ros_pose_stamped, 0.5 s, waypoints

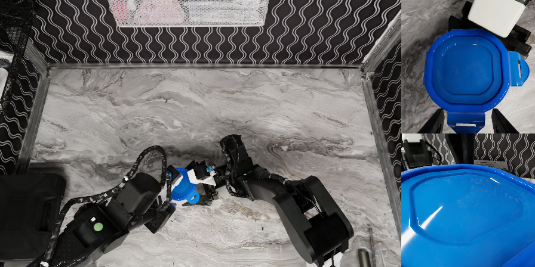R 285 47 77, -32 94 -15, 95 32 0, 75. L 243 85 146, 41 -36 -84, -66 -75 0, 53. Camera 79 -23 911, 41 2 -91, 1 -100 -2
right_pose: {position: {x: 0.2845, y: 0.0467, z: 0.0771}, orientation: {x: -0.442, y: -0.615, z: -0.379, w: 0.532}}
right_gripper: {position: 0.0748}
left_pose: {position: {x: 0.2428, y: 0.0847, z: 0.1460}, orientation: {x: 0.896, y: -0.341, z: 0.267, w: 0.100}}
left_gripper: {position: 0.0528}

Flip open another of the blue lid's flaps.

right_pose: {position: {x: 0.2833, y: 0.0462, z: 0.0767}, orientation: {x: -0.447, y: -0.613, z: -0.374, w: 0.533}}
right_gripper: {position: 0.0932}
left_pose: {position: {x: 0.2381, y: 0.0895, z: 0.1394}, orientation: {x: 0.901, y: -0.344, z: 0.250, w: 0.091}}
left_gripper: {position: 0.0536}
